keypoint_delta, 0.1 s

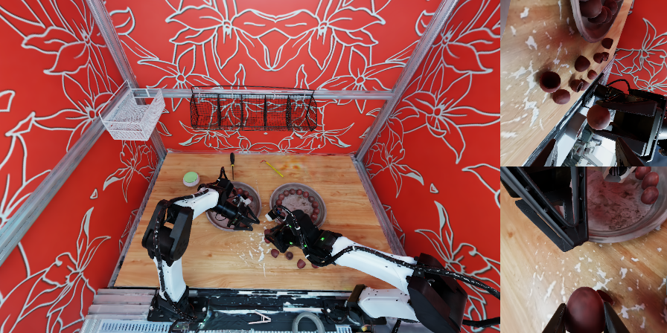R 83 758 324, -63 67 39, 65 18 74, 29. L 17 753 360, 85 44 -30, 49 -86 14, 51. Camera 861, 0 75 66, 100 -1 0

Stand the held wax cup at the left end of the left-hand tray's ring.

R511504509481479479462480479 L509500503499478482503491487
